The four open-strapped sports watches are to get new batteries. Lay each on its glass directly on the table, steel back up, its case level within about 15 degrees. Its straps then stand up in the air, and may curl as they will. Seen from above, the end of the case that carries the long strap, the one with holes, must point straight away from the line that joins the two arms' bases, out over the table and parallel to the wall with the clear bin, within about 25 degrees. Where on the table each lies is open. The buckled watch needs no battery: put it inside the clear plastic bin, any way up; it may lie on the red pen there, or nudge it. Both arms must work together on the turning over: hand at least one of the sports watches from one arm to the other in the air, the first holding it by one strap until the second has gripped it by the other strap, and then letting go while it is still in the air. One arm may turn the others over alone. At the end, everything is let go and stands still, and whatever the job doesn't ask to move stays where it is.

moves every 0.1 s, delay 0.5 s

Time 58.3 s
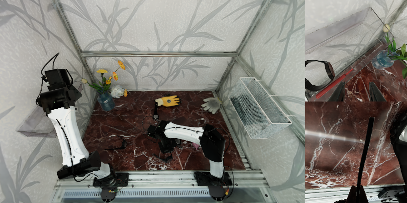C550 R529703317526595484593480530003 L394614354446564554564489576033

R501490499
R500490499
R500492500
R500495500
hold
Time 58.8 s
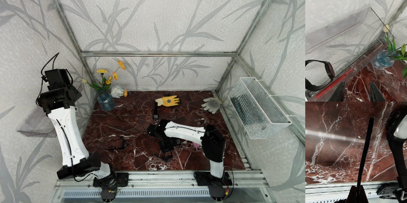C550 R529700317526595484593479530003 L394614354446564554564489576033

hold
hold
hold
R495496508503500505499 L508505497
R492491517505500509499 L516509493499501498500
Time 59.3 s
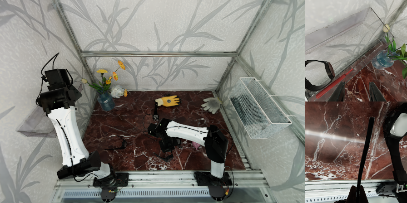C550 R529698317524596485594481529003 L394614354446564554564489576033

R487487528509499516499 L524516487498500496500
R483485536511498521499 L528517483499500495500
R481486540513495524499 L529523479498498493500
R480489542514493525499 L527528477496496491500
R481494542514490525499 L525533478495495490500
R481497542514488524499 L523537478494494489500
R481498542514487525499 L521540478494494488500
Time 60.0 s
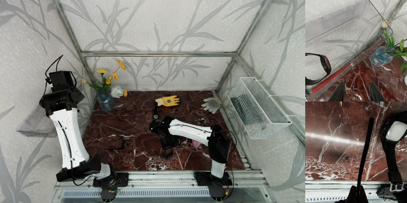C550 R529695322517598489595487528003 L399617353448566555565488575033

R480497543515485525499 L520540478494493487500
R480496544516484526499 L520541479494493486500
R479495545517483526499 L521542481494494485500
R480495544518482526499 L521543482494494484500
R481494543519481526499 L521543482494494483500
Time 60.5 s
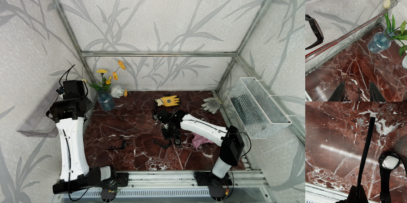C550 R526690336489599504594509532003 L410627346456573552561482577033

R483494542520481526499 L521544483494494482500
R484492543521480527499 L521544483494493481500
R485492542521480527499 L520544484494493481500
R486492542522479527499 L519543486494493481500
R489498540521479526499 L518543487494492481500
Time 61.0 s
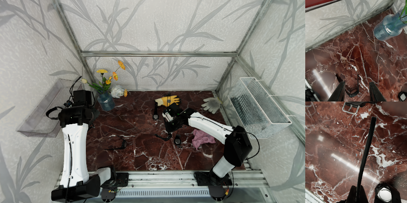C550 R525690351464592513584527547003 L416642340465583543551478583033

R492503537521479525499 L519543487493492480500
R496505534521479524499 L519543487493492479500
R498503532522479525499 L519542487493492479500
R502501530523480525499 L520542488493492478500
R507501528523481526499 L521542488492492478500
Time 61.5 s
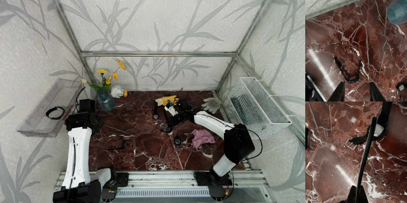C550 R525689365438575521566537565003 L423659334482592534539475589033

R511503523523482526499 L521542488492491477500
R514504518523482526499 L521543489491491477500
R507501509519485520499 L518531491493494482500
R503505502515488515499 L517527492493495483500
R499507499512490511499 L516523493493495484500
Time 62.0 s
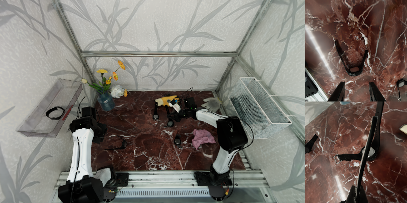C550 R529692379418553520544537582003 L428675330502597523522477595033

R501514498509492509499 L516527490492495484500
R501516497506494506499 L515521490493496487500
R501517497504496505499 L514517490494497489500
R499516496504496504499 L513514491494497489500
R498518496503496504499 L512515489493497489500
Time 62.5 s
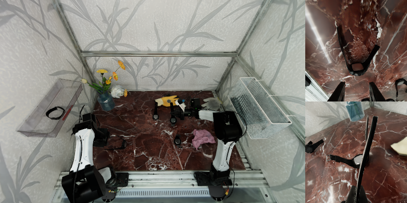C550 R535694387407531518527530591003 L432688328520596517508481598033

R499520495502497503499 L512515488492497490500
R499519495502497503499 L512513488493498490500
R499518495502497503499 L513512488493498491500
R499518496503497503499 L512513488493498490500
R499517496502497503499 L512511488493498491500
